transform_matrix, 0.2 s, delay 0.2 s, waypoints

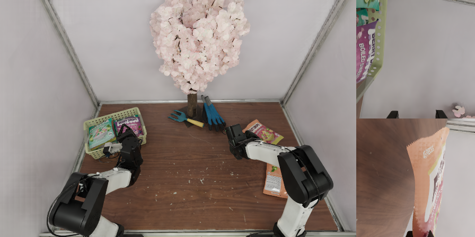R 417 -299 93, 55 -69 -46, 35 -30 88, 10. L 417 301 187, 92 38 -9, 0 22 98, 34. Camera -112 52 882, 64 2 -76, 0 -100 -2
right matrix: 0.754 0.354 0.554 0.417 0.653 -0.304 -0.694 -0.299 -0.078 0.884 -0.460 0.093; gripper: 0.010
left matrix: -0.390 0.002 0.921 0.417 0.899 0.215 0.380 0.301 -0.197 0.977 -0.086 0.187; gripper: 0.034

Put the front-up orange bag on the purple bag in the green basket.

right matrix: 0.760 0.298 0.578 0.421 0.650 -0.316 -0.691 -0.299 -0.024 0.901 -0.434 0.111; gripper: 0.000
left matrix: -0.384 0.013 0.923 0.417 0.902 0.218 0.372 0.301 -0.197 0.976 -0.096 0.187
